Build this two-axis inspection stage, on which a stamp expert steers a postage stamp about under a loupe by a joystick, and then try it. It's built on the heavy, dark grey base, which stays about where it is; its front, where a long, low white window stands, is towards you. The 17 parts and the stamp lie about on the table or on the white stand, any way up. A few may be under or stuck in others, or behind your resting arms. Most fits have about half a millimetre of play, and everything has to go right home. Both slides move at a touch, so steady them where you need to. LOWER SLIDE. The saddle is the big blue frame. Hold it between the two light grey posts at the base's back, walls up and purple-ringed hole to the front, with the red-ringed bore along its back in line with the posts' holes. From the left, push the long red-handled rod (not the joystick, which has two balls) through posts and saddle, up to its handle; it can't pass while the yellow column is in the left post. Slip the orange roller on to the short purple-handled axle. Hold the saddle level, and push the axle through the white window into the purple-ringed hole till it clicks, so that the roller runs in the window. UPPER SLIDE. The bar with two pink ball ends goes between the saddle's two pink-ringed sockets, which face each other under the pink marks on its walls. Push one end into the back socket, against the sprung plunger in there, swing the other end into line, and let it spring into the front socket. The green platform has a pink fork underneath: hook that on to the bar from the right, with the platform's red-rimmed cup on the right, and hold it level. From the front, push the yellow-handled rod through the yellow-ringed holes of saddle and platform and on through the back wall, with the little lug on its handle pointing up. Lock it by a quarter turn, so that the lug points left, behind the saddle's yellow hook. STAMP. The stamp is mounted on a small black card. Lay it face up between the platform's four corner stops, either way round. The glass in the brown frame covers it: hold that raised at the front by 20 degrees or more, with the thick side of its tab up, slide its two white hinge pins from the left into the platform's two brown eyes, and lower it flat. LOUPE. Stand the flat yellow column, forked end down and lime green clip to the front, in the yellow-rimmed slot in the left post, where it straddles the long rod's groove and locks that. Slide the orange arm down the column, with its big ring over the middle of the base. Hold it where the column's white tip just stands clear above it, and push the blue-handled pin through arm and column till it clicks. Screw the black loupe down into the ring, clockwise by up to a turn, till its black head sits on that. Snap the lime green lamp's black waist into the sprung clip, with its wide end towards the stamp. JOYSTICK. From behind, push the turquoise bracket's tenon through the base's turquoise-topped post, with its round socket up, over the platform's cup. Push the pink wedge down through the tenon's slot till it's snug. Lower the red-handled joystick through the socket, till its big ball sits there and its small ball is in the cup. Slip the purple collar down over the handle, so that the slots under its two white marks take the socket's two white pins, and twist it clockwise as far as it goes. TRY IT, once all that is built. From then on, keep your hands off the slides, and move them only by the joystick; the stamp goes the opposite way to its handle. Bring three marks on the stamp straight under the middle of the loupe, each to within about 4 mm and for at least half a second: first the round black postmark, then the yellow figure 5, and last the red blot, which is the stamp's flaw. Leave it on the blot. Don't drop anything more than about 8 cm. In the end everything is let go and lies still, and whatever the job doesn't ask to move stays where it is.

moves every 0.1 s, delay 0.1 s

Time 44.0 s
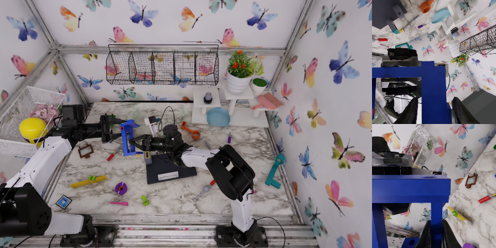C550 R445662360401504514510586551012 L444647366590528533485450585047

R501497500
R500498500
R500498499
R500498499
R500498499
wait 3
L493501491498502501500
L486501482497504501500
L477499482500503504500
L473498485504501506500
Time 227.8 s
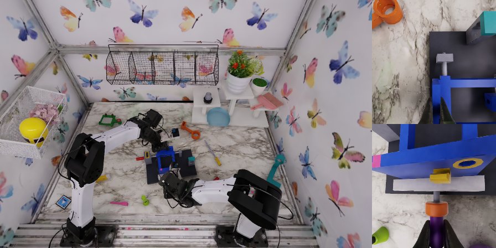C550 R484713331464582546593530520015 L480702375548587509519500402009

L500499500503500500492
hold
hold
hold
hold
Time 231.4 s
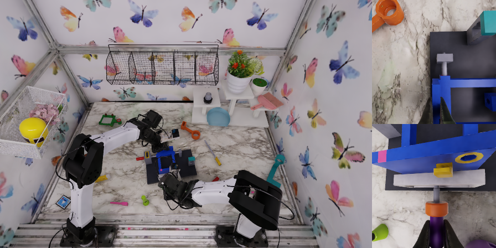C550 R485713330465582546594528520015 L480702375548587511519502402009

R502501499
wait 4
R499499503 L499500501
R499498506501500501490 L499500502499499500492
R498498509 L498500502498499500492
R497498508
R497498507
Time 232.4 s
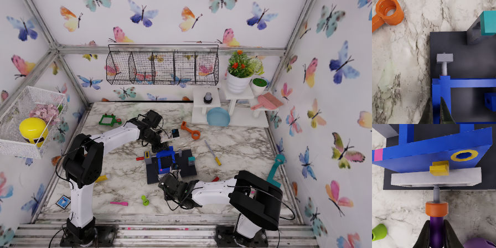C550 R485713330466582546594528519015 L480702375548587511519502402009

R496498506
R496498506
R496498506
R496498506
R496498505
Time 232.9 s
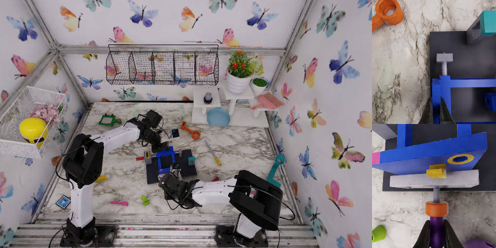C550 R486713330467582546594528519015 L480702375548587511519502402009

R496498503
R495499501
R496499501
R498500500
R500502499
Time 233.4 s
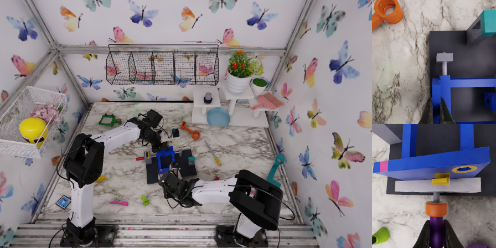C550 R485712331465581547594529520015 L480702375548587510519501402009

R501503499
R501502499
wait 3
R500501499
R500502498501501500490
R500502498
R500502499
R501502499
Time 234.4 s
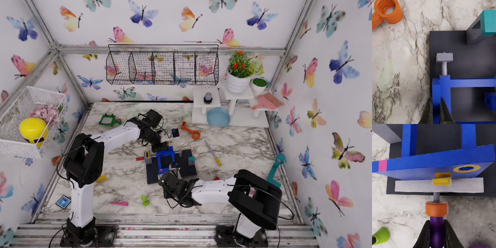C550 R484712331465581547594529520015 L480702375548587510519501402009

R501502499
R502502499
R502502499
R502503499
R503503499
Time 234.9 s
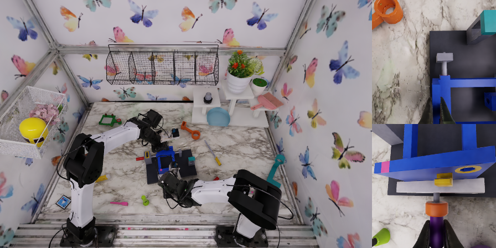C550 R484712332465581548594529520015 L480702375548587510519501402009

R503503499
R502502499
hold
hold
hold
R500499500
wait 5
R500499502
R500499504
R499498505
R499498505
R498498508
R497498510
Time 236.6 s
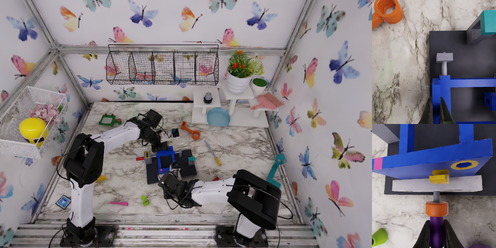C550 R485713331466581548594528519015 L480702375548587510519501402009

R496498509
R494496510
R494495513
R494494513
R493494515
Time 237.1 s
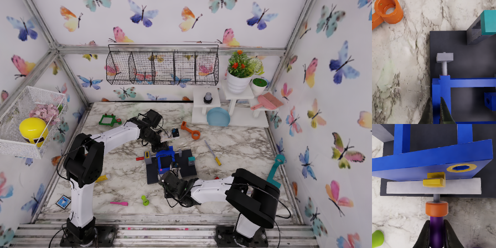C550 R485714332467582546594527519015 L480702375548587510519501402009

R493492518503500502490
R493491518503500502490
R492490521504500503490
R491489524504501503490
R491488524505502504490
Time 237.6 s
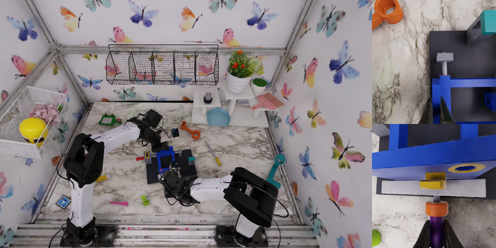C550 R485715332467584543594526521015 L480702375548587510519501402009

R500500500500500500490
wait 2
R501500503
R503496502503504500490
R504492502506506500490
R503491500506505500490
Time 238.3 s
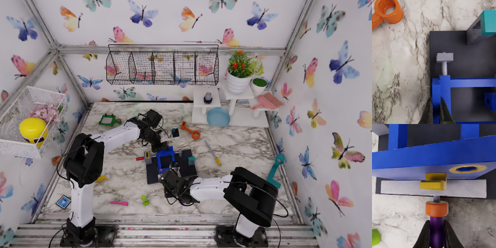C550 R485715332468584543594526521015 L480702375548587510519501402009

R501490497505503501490
R498489495503501502490
R497489494502500503490
R498490495
R500492497
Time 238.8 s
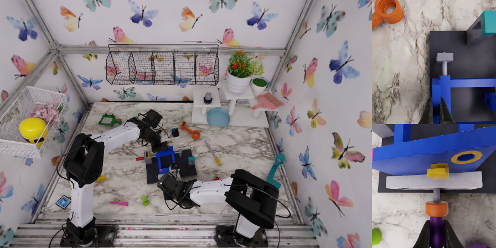C550 R485714330469582547595524520015 L480702375548587510520500402009

R500493499
R500494499
R500495499
R500495499
R501495499
R501497499
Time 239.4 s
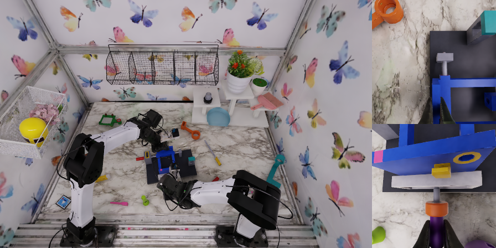C550 R485713330468582548595526520015 L480702375548587510520500402009

hold
R501502499
R501502499
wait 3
R502506495492497497490
R504511491484493495490
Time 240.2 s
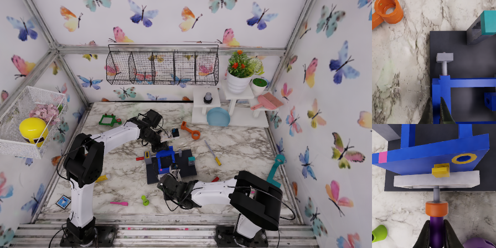C550 R485712330468582548595526520015 L480702375548587510519501402009

R500507499486495497490
R494499510491497499490
R492498509496498500490
R493500505497497500490
R495502501498497500490
